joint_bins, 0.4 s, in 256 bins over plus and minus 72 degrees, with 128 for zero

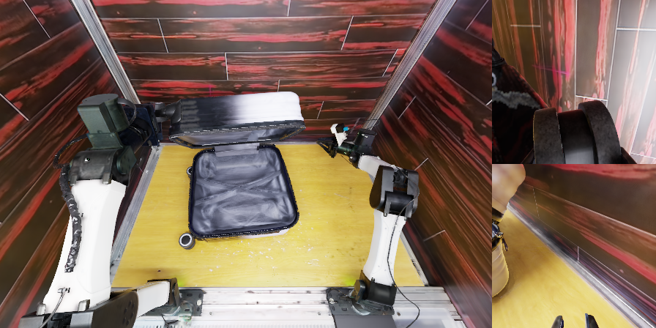R joints -14 140 104 14 -64 -19, 610 -292 152, 60 78 -17, 79 -62 -2, 17. L joints 4 76 96 -33 5 -90, 406 318 463, 97 -1 -25, 25 1 97, 54. Camera -46 58 797, 63 0 -78, 0 -100 -1

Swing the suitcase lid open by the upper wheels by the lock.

128 128 128 128 128 128 42 130 158 140 168 130 129 35
